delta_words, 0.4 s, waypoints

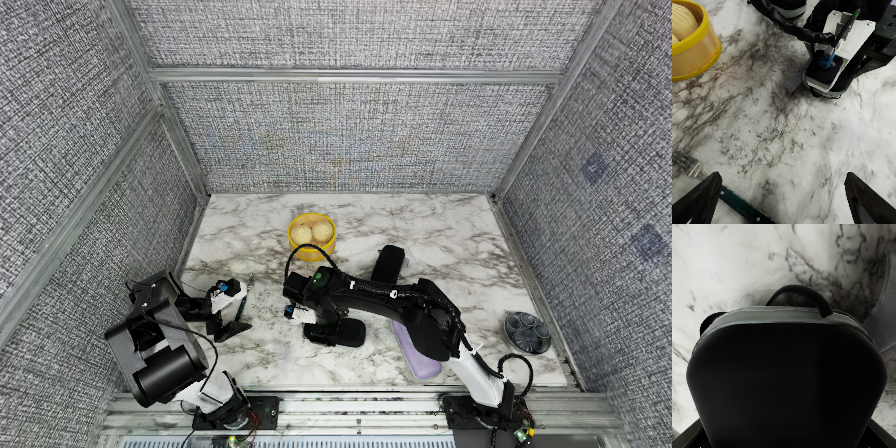R -15 851 319, 6 100 -3, 19 2 98, 82. L -241 772 340, 74 61 27, 35 -1 -94, 91. Camera 877, 0 77 64, 100 0 0

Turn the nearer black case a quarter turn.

R down 3 away 7 tipaway 2 ccw 6 tipleft 3 close 26 L right 0 tipaway 0 open 1
